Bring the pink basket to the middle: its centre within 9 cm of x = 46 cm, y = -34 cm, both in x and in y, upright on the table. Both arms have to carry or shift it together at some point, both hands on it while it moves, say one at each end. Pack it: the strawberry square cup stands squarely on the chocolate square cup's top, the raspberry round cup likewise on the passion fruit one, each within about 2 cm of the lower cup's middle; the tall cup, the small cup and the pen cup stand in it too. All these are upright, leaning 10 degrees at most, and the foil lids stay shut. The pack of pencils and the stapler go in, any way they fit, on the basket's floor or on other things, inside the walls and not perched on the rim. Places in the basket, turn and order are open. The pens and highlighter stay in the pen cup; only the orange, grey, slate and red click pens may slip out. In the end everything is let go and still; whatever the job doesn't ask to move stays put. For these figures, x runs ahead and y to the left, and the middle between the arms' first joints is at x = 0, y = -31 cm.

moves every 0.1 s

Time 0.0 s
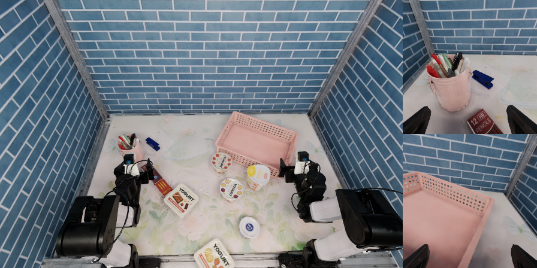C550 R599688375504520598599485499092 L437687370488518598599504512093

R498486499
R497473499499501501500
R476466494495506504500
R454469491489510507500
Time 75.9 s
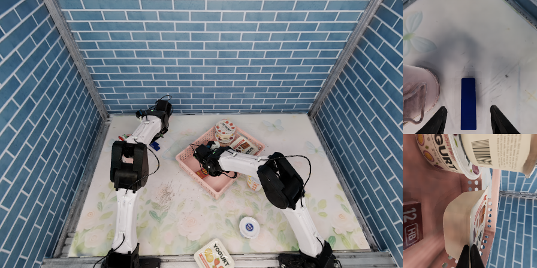C550 R543698388560543567533410528003 L442700412458584535566501575054

R505527495494500496498
R505527495494500496498
R505524496495500496498
R504516497496500498498
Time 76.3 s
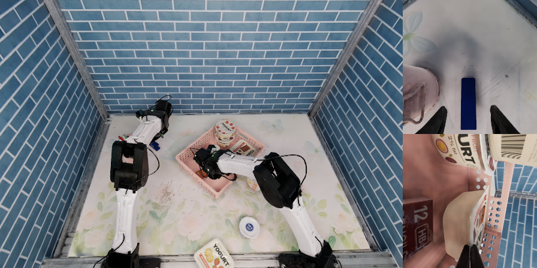C550 R544702387562542566530409530003 L442700412458584535566501575054

R501508499
R500508498497500501498
R499507498497500501498
R500507498497500501498
R500507498
R499507498
R499507498
R499507498
R500506499
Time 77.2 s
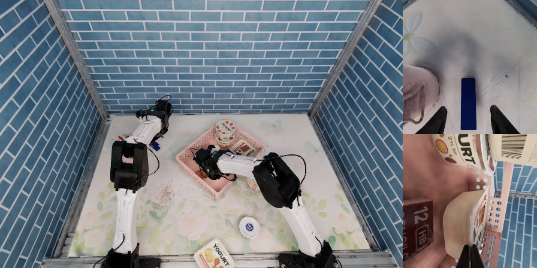C550 R544703387562542566530409529003 L442700412458584535566501575054

R500505499
R499505498
R499505498497499501531
R499505499498499501531
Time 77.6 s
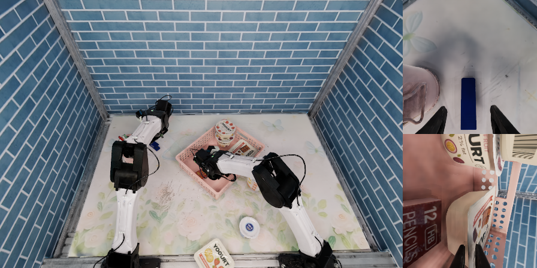C550 R543706387561546564532411533022 L442700412458584535566501575054

R501500500500500499521
R502488502504500498500
R501486503505500498500
R501486503505500498500
R501486503504500499500
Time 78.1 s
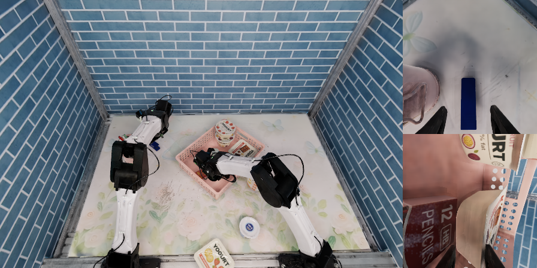C550 R544708386561547564531412535033 L442700412458584535566501575054

R495481497504500499500 L500512500
R488476489504500499500 L499524500
R486465487504501500500 L499532500
R483455487504501502500 L499533499
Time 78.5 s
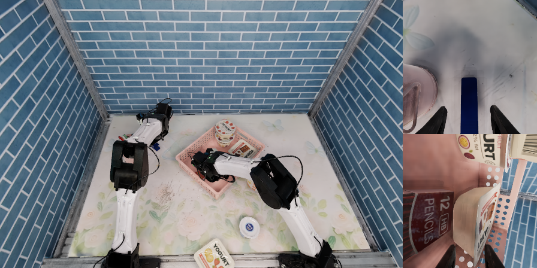C550 R541704383562546564529411535033 L442704411459584535566501575054

R491444480501499505514 L500528502
R500434473497498508514 L500527502
R506432454490495516536 L500528500
R505438438484493522529 L500530498
